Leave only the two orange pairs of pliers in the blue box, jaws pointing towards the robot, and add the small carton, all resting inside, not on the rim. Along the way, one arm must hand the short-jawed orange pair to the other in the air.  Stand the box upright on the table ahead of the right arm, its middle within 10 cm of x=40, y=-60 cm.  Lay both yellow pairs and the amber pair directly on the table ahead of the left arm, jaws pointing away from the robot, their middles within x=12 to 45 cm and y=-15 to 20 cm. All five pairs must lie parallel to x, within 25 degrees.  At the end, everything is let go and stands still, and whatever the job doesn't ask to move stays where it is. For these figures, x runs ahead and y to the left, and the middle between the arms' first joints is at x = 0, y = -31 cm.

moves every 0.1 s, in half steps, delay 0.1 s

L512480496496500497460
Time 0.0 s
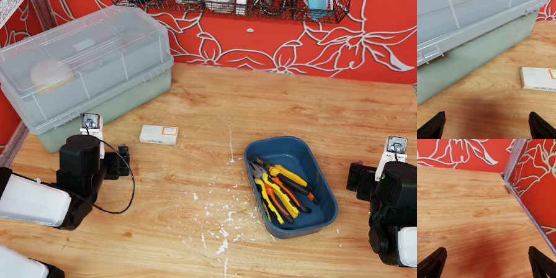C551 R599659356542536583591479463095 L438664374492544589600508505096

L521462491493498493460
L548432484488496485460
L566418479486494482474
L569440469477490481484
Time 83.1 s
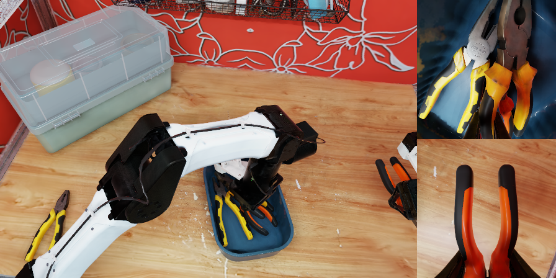C551 R596650330492591540598500519046 L522674339489599497571510570016

L505408509542500452490
L519402520548498447490
L528400527551498443490
L537408534542496452490
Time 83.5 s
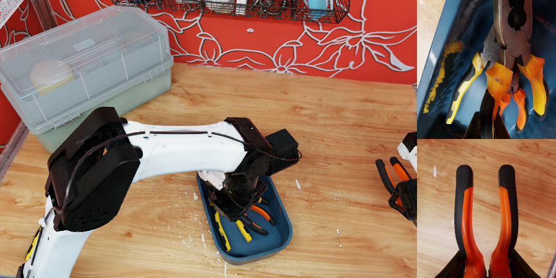C551 R596650330492591540598500519046 L515670334501600508572494569016

L541418537533496461490
L543430539526496470490
L539438535521496475490
L534438530519498477490
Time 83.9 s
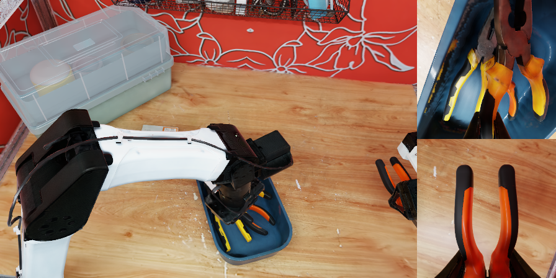C551 R596650330492591540598500519046 L516667335509598517571482568016

L534436528517498478490
L532438526515498478490
L529446520514500480490
L522462515508500487490
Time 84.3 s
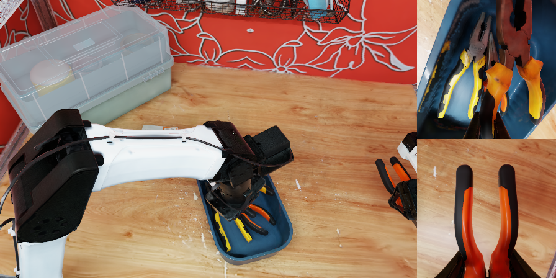C551 R596650330492591540598500519046 L517663337514597521570475567016

L513484510505500493490
hold
L496510499
L494510497
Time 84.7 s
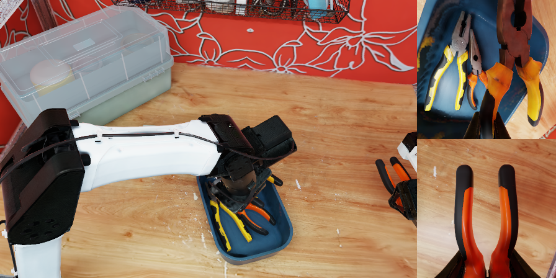C551 R596650330492591540598500519046 L521658339520595525568468566016

L494510497
L494510497
L494510497
L494510497
L494510497
L494510497
L494510497
L496510497
L496508497
L498506498
L498506498
L500506498
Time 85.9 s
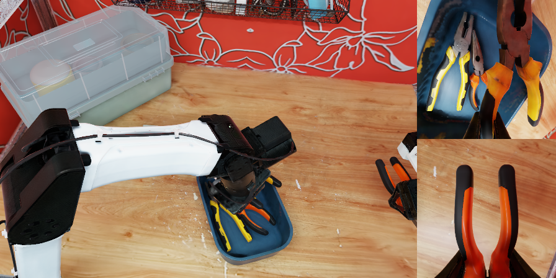C551 R596650330492591540598500519046 L520659338519595525568469566016

L500504500
hold
hold
hold
hold
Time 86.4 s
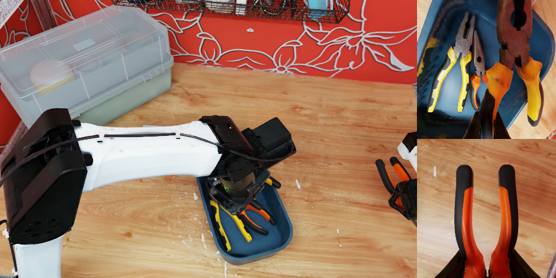C551 R596650330492591540598500519046 L520660338518595525568470566016

hold
L488480498500506500490
L475460497500510498490
L451448494503516496490
L430438491507520489490
L417438484513526478490
L422444486520532467490
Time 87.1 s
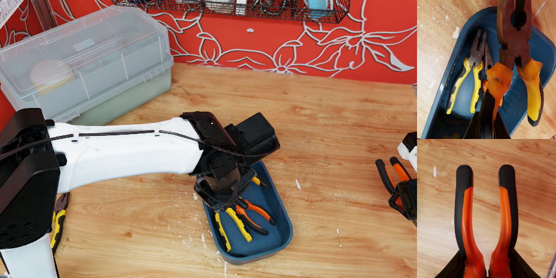C551 R596650330492591540598500519046 L510657337518595524572470563016

L455458492518528469490
L467462498520530467490
L474462501523532463490
L464466499521530463490
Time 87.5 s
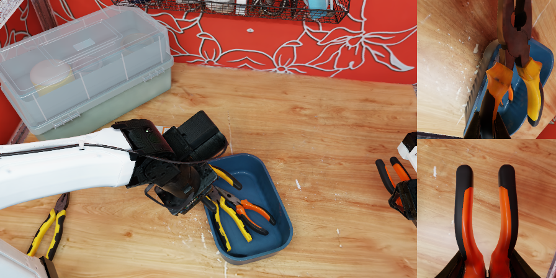C551 R596650330492591540598500519046 L496654335529592527574460554016

L455458496525532460490
L462454499527536458490
L465458496527536460490
L463462495527538462490
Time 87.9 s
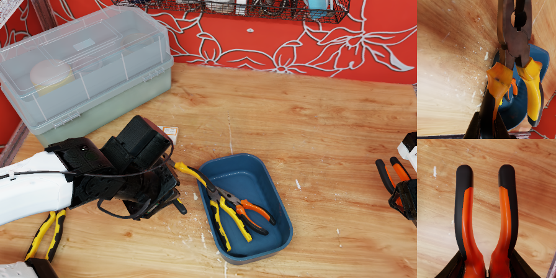C551 R596650330492591540598500519046 L482653334542585530573448545016

L465466492528540464490
L467468492526540466490
L464474488520544481490
L461482483513548494490
